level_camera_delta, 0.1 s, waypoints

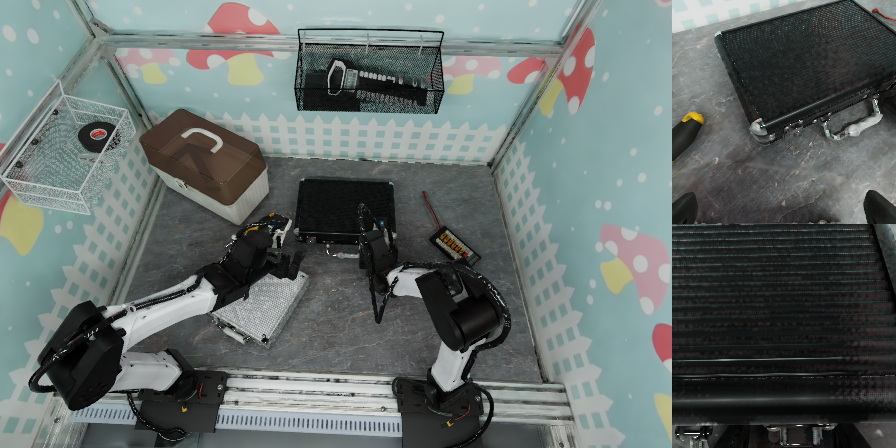R 134 924 492, 4 68 73, 100 0 -5, 48. L -117 809 434, 39 59 71, 88 0 -48, 97. Camera 945, 1 85 53, 100 -2 0

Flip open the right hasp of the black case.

R500499501501499500499 L500500500
